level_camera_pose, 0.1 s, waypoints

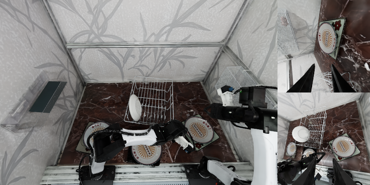R 344 526 326, -26 76 60, 95 32 1, 40. L 265 729 308, 75 56 36, -49 83 -27, 39. Camera 876, 0 77 64, 100 0 0
R586632332474576560595532501040 L566682327575556536451583473039

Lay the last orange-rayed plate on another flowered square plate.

done
